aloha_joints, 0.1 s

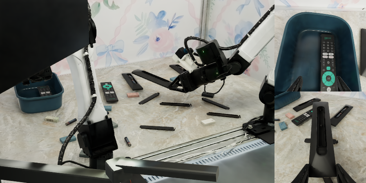R joints 42 73 18 25 12 9, 274 -103 82, 76 42 -49, 47 -88 -3, 43. L joints 9 110 75 -14 16 6, 503 331 96, 66 -18 -73, -12 -98 14, 50. Camera -829 658 639, 80 -44 -40, -48 -88 1
[0.154, 1.912, 1.306, -0.242, 0.276, 0.107, 0.56, 0.739, 1.277, 0.312, 0.445, 0.201, 0.155, 0.48]

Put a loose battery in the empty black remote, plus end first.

[0.163, 1.773, 1.298, -0.495, 0.260, 0.177, 0.55, 0.861, 1.283, 0.287, 0.476, 0.202, 0.167, 0.36]
